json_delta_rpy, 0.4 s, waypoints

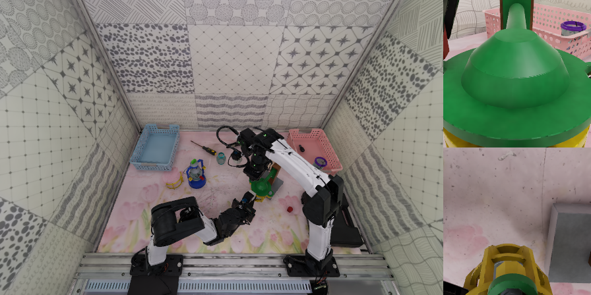R 298 -82 187, 2 0 -100, 79 -61 2, 22. L 235 -85 121, 75 -66 -10, -66 -75 0, 4. Camera -112 59 886, 63 0 -77, 1 -100 1

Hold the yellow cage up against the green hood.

{"right": {"position": {"x": -0.4, "y": 0.8, "z": -6.7}, "rotation": {"roll": 0.3, "pitch": 1.4, "yaw": -54.7}, "grip": 0.17}, "left": {"position": {"x": 0.2, "y": -0.2, "z": -0.1}, "grip": 0.00}}
